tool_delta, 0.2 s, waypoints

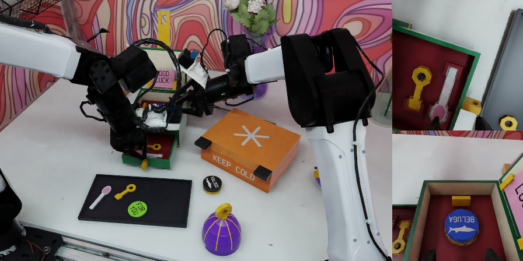R -47 463 669, -89 43 14, 15 -1 99, 44. L -122 499 538, 24 96 15, 17 11 -98, 29. Camera 566, 0 64 77, 100 0 0

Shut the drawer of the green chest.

R496499501500498502501 L509504486513514476501
